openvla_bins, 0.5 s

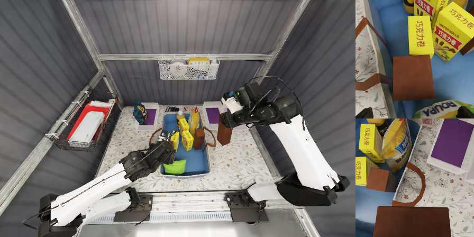R 239 8 566, -16 15 98, 93 -30 19, 42. L -64 164 616, 20 -6 98, 96 21 -18, 77. Camera 797, -1 -63 -77

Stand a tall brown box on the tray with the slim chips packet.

171 110 145 133 142 131 98 128 128 128 128 128 128 220
